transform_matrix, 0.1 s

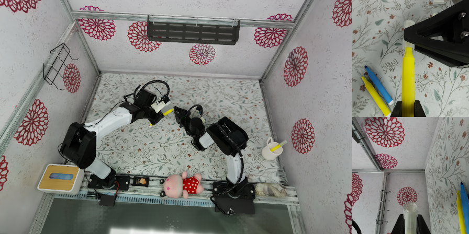R 377 0 141, 78 62 -2, -2 -1 -100, 14. L 328 74 150, 40 -47 -78, -77 -64 -1, 14. Camera -193 -28 983, 53 3 -85, 6 -100 1
right matrix: 0.622 -0.016 0.782 0.377 -0.783 -0.013 0.622 0.000 0.001 -1.000 -0.021 0.141; gripper: 0.014
left matrix: 0.498 -0.768 0.403 0.328 -0.606 -0.641 -0.472 0.074 0.620 -0.009 -0.784 0.150; gripper: 0.014

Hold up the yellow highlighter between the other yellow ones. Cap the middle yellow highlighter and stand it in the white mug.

right matrix: 0.738 -0.005 0.674 0.343 -0.674 -0.012 0.738 0.035 0.004 -1.000 -0.012 0.144; gripper: 0.000
left matrix: 0.431 -0.775 0.462 0.343 -0.560 -0.631 -0.537 0.057 0.708 -0.027 -0.706 0.177; gripper: 0.000
